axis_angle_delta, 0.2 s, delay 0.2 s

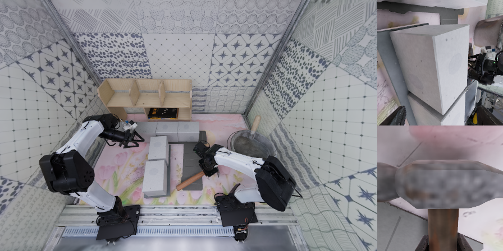R 167 -174 51, 1 3 -100, -91 -41 -2, 25. L 312 198 202, -4 -76 -65, -12 -64 76, 70. Camera -75 -44 804, 63 -6 -78, -10 -100 0

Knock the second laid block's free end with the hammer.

right position: -0.4 -0.4 -0.2; rotation: -0.92 0.27 -0.28 1.3; gripper: 0.0
left position: 0.0 0.0 0.0; rotation: 0.67 -0.73 -0.16 0.1; gripper: 7.0
